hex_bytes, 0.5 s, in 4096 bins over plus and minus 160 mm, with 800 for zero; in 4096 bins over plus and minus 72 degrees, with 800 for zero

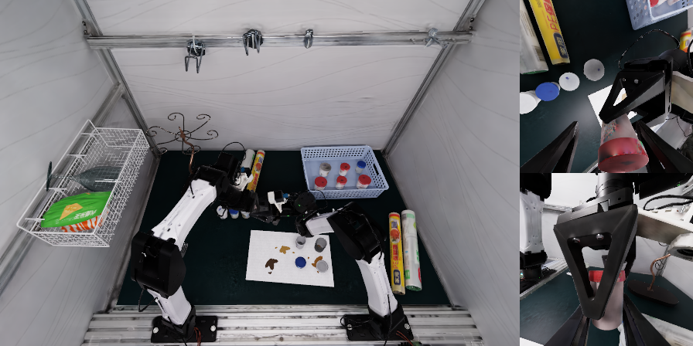R -31 740 423, -99 -14 -9, -7 -13 99, 36. L -46 730 424, 47 87 11, 84 -40 -37, 77. Camera 905, -1 78 62, 100 1 0

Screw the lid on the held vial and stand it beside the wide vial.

8027E281D8088007FFBFF7B77FB7D380D9067F92C7
